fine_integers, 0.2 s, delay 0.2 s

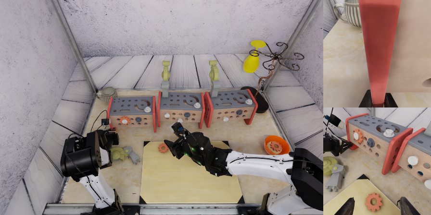R 271 72 172, 66 65 -38, 70 -72 -1, 58. L 393 388 47, 92 3 -39, 3 -100 0, 13. Camera -125 94 848, 65 2 -76, 1 -100 -2
27074,7168,17200,-21404,-8624,-14314,5764,39322,38823,4676,-26090,-375,-17192,1262

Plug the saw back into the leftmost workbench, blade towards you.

27074,7168,17201,-21404,-8624,-14314,5754,41177,40440,5074,-26464,1195,-17698,0
